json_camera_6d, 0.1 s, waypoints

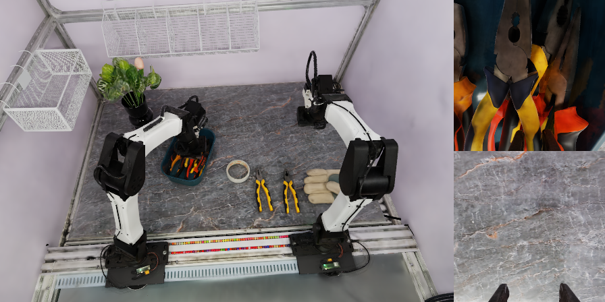R 295 -118 967, -2 6 100, 100 -5 2, 40. L -110 22 976, 17 51 84, 98 -10 -14, 13. Camera 898, -1 -53 -85
{"right": {"position": [0.295, -0.118, 0.967], "rotation": [-0.054, -0.997, 0.063, 0.998, -0.053, 0.020], "gripper": 0.040}, "left": {"position": [-0.110, 0.022, 0.976], "rotation": [-0.012, -0.855, 0.518, 0.985, -0.099, -0.142], "gripper": 0.013}}

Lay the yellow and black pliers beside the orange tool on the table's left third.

{"right": {"position": [0.295, -0.117, 0.967], "rotation": [-0.056, -0.996, 0.070, 0.998, -0.055, 0.022], "gripper": 0.040}, "left": {"position": [-0.129, -0.003, 0.941], "rotation": [0.040, -0.937, 0.347, 0.994, 0.074, 0.084], "gripper": 0.000}}
